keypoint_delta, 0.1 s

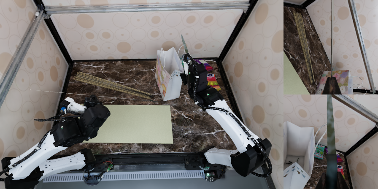R 240 631 558, 13 29 95, 89 -46 2, 17. L -210 627 379, -14 30 94, 35 -87 34, 0. Camera 985, 0 85 53, 100 0 0

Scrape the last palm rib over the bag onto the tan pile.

R500500500515493500485508500 L535432505486445505486438514
